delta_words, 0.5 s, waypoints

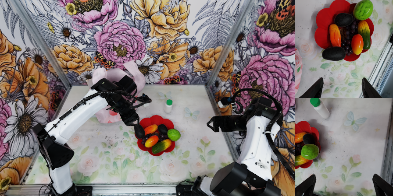R 339 574 324, -24 85 46, 97 18 18, 94. L -61 575 345, 38 92 -1, 43 -19 -88, 64. Camera 797, 0 76 64, 100 0 0

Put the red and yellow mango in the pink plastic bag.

R right 0 tipaway 0 L right 36 down 67 near 36 tipnear 15 ccw 7 tipright 7 close 1
